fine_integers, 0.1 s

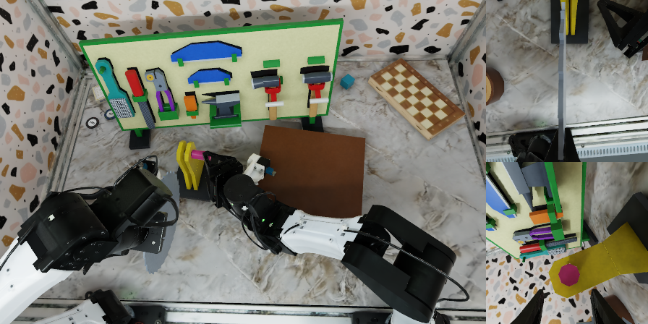R 329 109 148, 75 61 -25, -37 8 -92, 49. L 163 197 227, 33 -1 -94, -14 -99 -4, 3. Camera -13 -21 860, 44 7 -90, 3 -100 -6
32883,10901,14800,-15264,10330,-4147,4862,16316,19651,22688,-30760,2232,-5264,250

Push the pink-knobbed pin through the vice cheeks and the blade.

34373,11802,14013,-15297,10454,-4300,4860,18122,18983,22183,-30987,2320,-5490,0
